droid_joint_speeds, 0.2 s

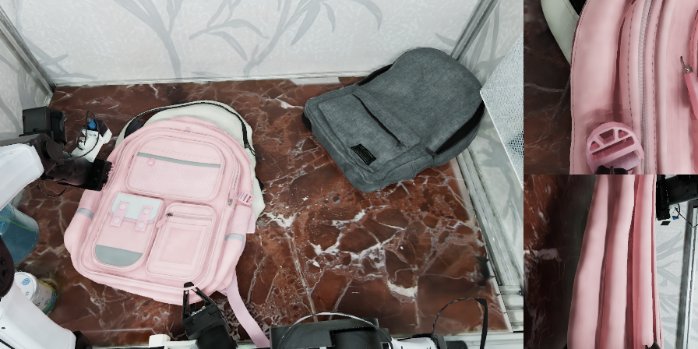R joints 92 128 47 65 63 -76, 138 116 65, 89 45 -13, 11 7 99, 41. L joints 10 108 72 -37 13 23, 404 334 64, 32 -18 -93, -29 -95 8, 0. Camera -7 -26 789, 48 0 -87, -4 -100 -2

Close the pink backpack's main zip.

[0.00, 0.00, 0.00, 0.00, 0.00, 0.00, 0.99, 0.00, 0.02, 0.04, -0.04, 0.01, 0.02, 1.00]
